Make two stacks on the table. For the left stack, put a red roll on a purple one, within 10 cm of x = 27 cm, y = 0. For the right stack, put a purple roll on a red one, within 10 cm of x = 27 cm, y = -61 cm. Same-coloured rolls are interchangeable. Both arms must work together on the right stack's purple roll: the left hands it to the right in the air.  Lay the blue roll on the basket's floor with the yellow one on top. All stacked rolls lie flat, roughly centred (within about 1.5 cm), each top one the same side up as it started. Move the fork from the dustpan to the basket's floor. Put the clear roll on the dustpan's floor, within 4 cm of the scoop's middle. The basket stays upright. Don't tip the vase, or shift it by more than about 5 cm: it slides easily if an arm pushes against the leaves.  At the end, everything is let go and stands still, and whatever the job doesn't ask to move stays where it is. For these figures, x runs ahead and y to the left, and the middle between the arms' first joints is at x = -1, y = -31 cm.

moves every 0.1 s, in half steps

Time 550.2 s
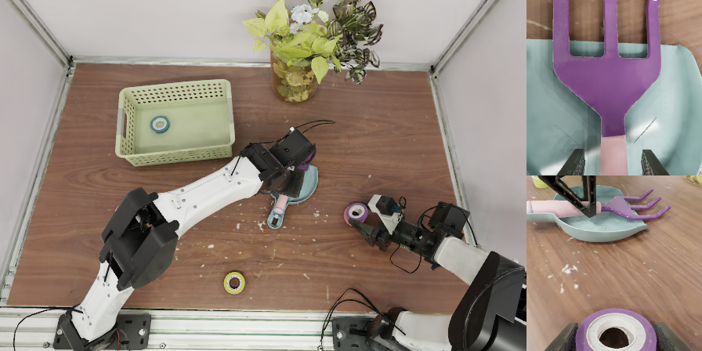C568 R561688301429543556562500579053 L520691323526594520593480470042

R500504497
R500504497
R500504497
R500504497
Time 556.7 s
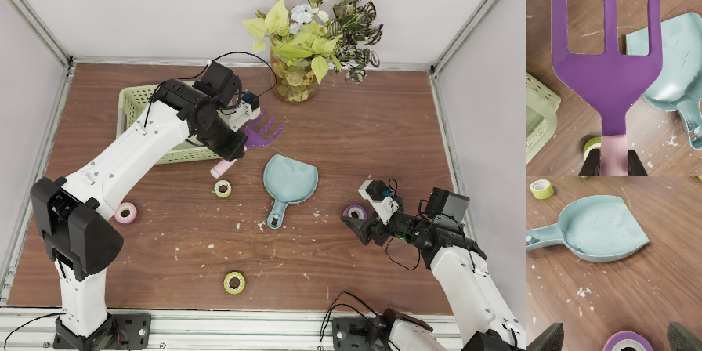C568 R554676301437556553567505574074 L488665334532595507575479438020

R486510518484530485500 L419458515498528494490
R486510518485530484500 L422460516498528494490
R482506516488530484500 L420466517498528491490
R479504516489528486500 L421476521498528491490
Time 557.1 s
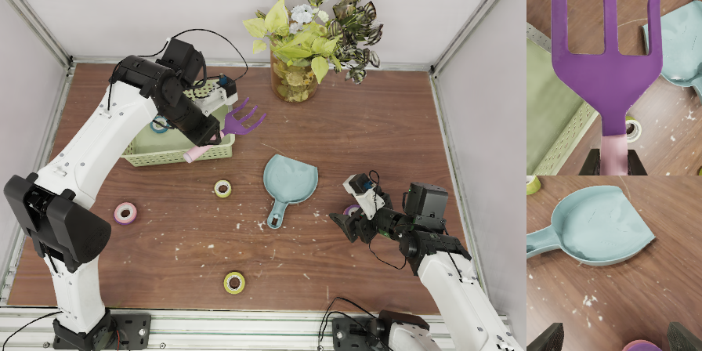C568 R548677302445565552573507568074 L474658340535593506568479430020

R476500515492526486500 L421492521495528494490
R473496518493524488500 L426506528495526494490
R472488519498522487500 L431522531495524494490
R468478524500520487500 L432530533497522492490
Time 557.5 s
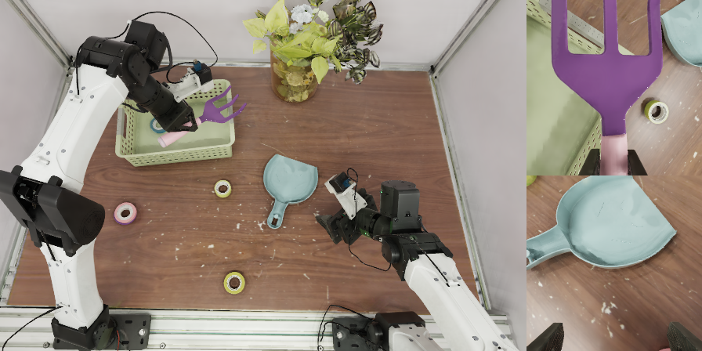C568 R541679301451573549576508564074 L462655347538592506560480423020

R482474529506518491500 L452528523497518492490
R480472527504518492500 L456534528500514493490
R477476522501518492500 L459540535501514494490
R462476519500514490500 L453550547502512493490
